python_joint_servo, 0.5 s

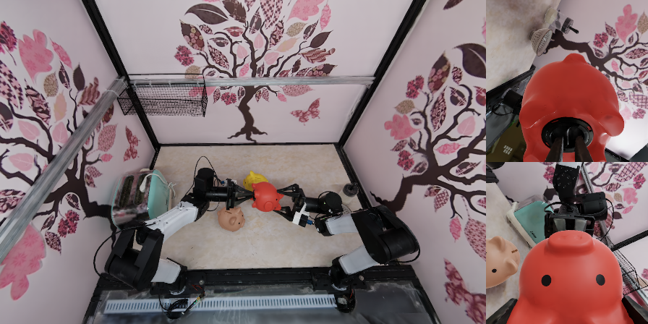R joints 15 88 18 87 -68 -50, 232 -80 215, 10 99 10, 41 -13 90, 83. L joints -24 81 41 21 62 -103, 257 28 223, 5 -99 -16, 50 -12 86, 8. Camera -135 62 883, 65 -1 -76, -2 -100 0
right.servo_j([0.265, 1.542, 0.309, 1.512, -1.194, -0.865])
right.gripper.move(0.083)
left.servo_j([-0.413, 1.408, 0.708, 0.362, 1.089, -1.794])
left.gripper.move(0.008)

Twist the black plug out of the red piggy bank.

right.gripper.move(0.042)
left.servo_j([-0.441, 1.432, 0.704, 0.399, 1.064, -1.814])
